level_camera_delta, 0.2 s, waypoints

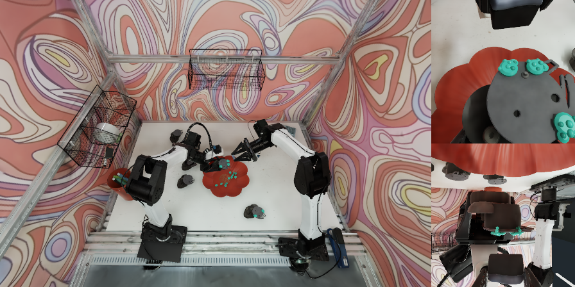R 91 702 465, -88 41 -25, 28 1 -96, 30. L 13 774 463, 83 56 -1, 3 -6 -100, 55. Camera 895, 0 79 61, 100 0 0

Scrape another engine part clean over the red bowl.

R486493496500497502470 L499502499500500501460
